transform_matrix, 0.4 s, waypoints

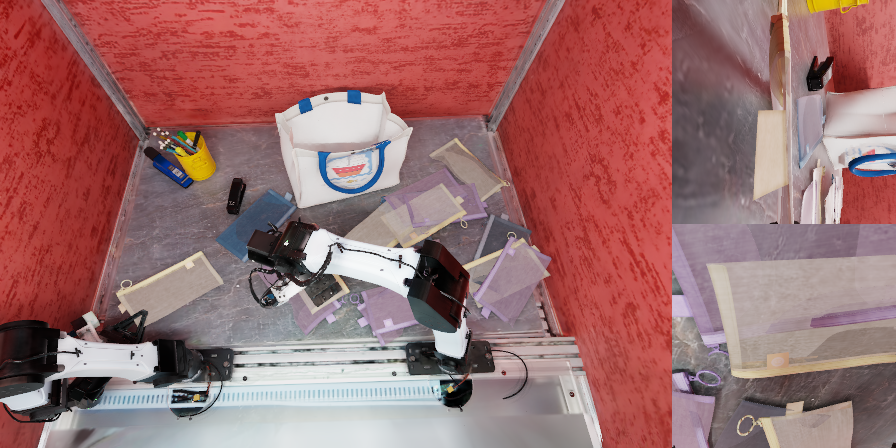R 174 -1 129, 18 -13 -98, 84 54 8, 91. L 108 418 69, 90 -32 -31, 23 -27 94, 5. Camera -115 -40 934, 47 -1 -88, -3 -100 -1
right matrix: -0.514 0.839 0.179 0.174 0.833 0.538 -0.130 -0.001 -0.206 0.082 -0.975 0.129; gripper: 0.091
left matrix: 0.378 0.227 0.898 0.108 0.910 -0.268 -0.315 0.418 0.169 0.936 -0.308 0.069; gripper: 0.005

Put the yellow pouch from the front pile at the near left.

right matrix: -0.514 0.839 0.179 0.174 0.832 0.538 -0.131 -0.001 -0.206 0.082 -0.975 0.129
left matrix: 0.389 0.340 0.856 0.099 0.874 -0.431 -0.226 0.435 0.292 0.836 -0.465 0.048; gripper: 0.044
